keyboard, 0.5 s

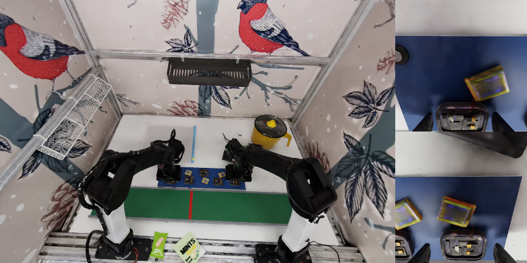R 194 780 371, -2 100 4, 100 2 -5, 64. L -121 790 373, 1 100 0, 100 -1 -2, 63. Camera 809, 1 75 66, 100 -1 0

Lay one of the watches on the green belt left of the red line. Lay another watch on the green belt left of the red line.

R> w1
